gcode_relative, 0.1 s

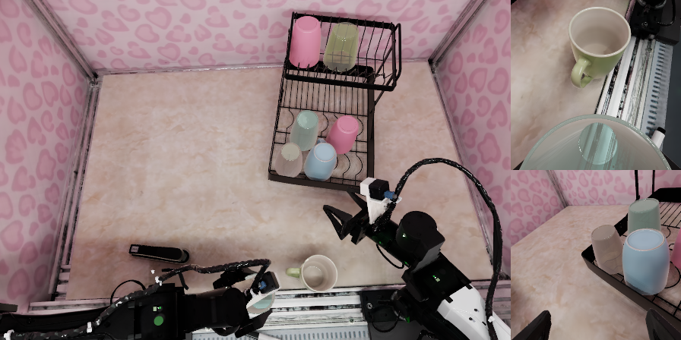R 230 -148 157, 72 62 -32, 56 -78 -27, 80. L 38 48 124, 16 -67 -73, -94 -32 9, 77. Camera 27 52 860, 38 -1 -93, -4 -100 -1

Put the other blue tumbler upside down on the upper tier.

T1 G91 G1 X-3.2 Y2.8 Z5.5 A2.6 B-0.2 C-0.6 S80.8
T2 G91 G1 X3.6 Y-1.6 Z12.4 A-1.5 B0.4 C1.2 S36.0
